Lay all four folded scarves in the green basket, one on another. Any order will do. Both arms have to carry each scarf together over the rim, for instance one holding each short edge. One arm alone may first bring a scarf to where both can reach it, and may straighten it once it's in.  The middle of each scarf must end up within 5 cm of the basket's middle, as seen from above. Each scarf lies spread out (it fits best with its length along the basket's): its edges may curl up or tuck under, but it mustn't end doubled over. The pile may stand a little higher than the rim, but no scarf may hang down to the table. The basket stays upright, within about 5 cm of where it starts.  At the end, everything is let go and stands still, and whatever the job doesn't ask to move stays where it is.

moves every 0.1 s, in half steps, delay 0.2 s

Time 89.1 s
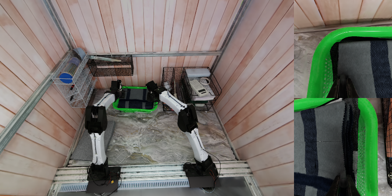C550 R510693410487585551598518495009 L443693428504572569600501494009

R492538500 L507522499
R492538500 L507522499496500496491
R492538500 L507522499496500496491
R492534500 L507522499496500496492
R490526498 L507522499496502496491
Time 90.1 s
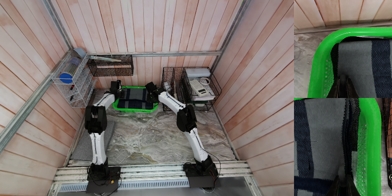C550 R510696411489586550599516495009 L443693428505572570600500494009

R493510498 L504514496
R494510497 L504512496
R494508497 L504508496
R493508496 L504506496
R494508497 L504506496
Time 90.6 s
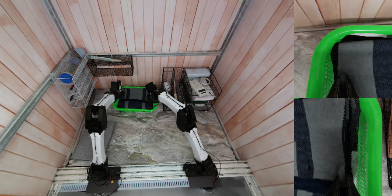C550 R510696411489586550599516495009 L442695428505572569600499494009

R494508497 L504504496
R494508497 L504504496
R493508496 L504504496
R494508497 L504504496
R493508496 L506502497
R494508497 L506502497
R494508497 L504502499
R493508496 L504502499
R493506496 L504502499
R493506496 L504500499
R494508497 L504500499
R494508497497500503523 L504500499499502501522
R494508497497500503523 L504500499499502501522
R494506494496498501517 L503498500501502501517
